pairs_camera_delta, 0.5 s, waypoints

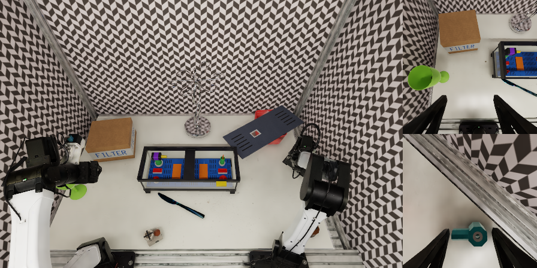R 451 151 987, 37 26 89, 69 56 -45, 73. L -383 120 708, 0 7 100, 100 -1 0, 77. Camera 889, -1 -63 -78

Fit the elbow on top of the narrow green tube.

R: position x=+0 y=+0 z=+3 rotation rx=+0.2 ry=-0.6 rz=-0.8 grip=+1 | L: position x=+0 y=+0 z=+0 grip=-1
